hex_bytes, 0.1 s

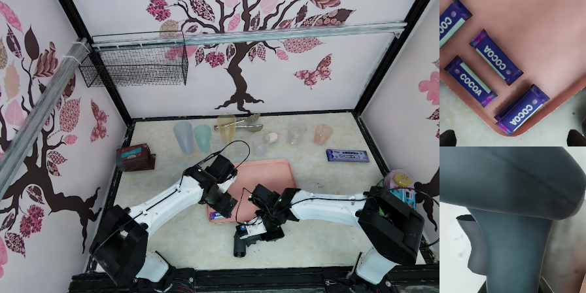R 100 863 266, -28 96 -9, -29 1 96, 34. L -44 788 357, 15 97 19, 79 0 -61, 90. Camera 886, -4 79 61, 100 5 0

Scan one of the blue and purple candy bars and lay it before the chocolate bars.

81F8037A17F4806819FFF7E58038057D2824862000
